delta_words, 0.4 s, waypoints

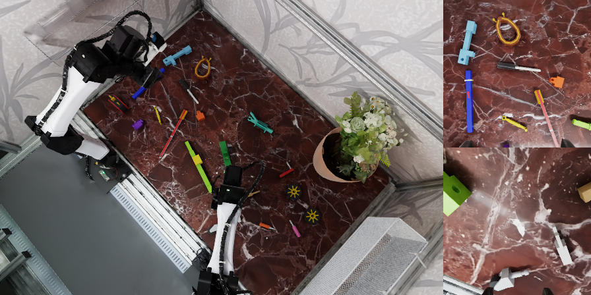R 15 1067 21, -6 100 -8, 98 4 -22, 33. L -214 841 433, 36 86 35, 70 -1 -72, 60. Camera 1166, 0 98 21, 100 0 0

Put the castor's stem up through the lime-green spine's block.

R down 15 near 43 tipnear 3 cw 33 tipleft 4 close 1 L right 0 tipaway 0 open 1
